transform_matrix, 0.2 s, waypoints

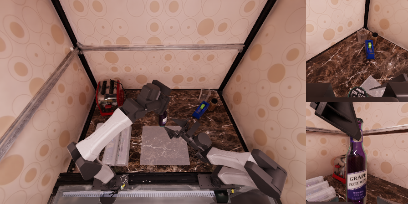R 265 -41 204, 68 71 20, 72 -69 0, 73. L 298 3 326, 61 -61 -51, -71 -71 0, 27. Camera -125 62 876, 64 -1 -77, -1 -100 0
right matrix: -0.140 0.721 0.679 0.265 -0.140 -0.693 0.707 -0.041 0.980 0.004 0.198 0.204; gripper: 0.073
left matrix: 0.358 -0.705 0.612 0.298 -0.359 -0.709 -0.607 0.003 0.862 -0.003 -0.507 0.326; gripper: 0.027

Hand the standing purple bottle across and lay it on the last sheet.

right matrix: -0.165 0.714 0.680 0.285 -0.171 -0.700 0.694 -0.021 0.971 -0.001 0.238 0.227; gripper: 0.074
left gripper: 0.000
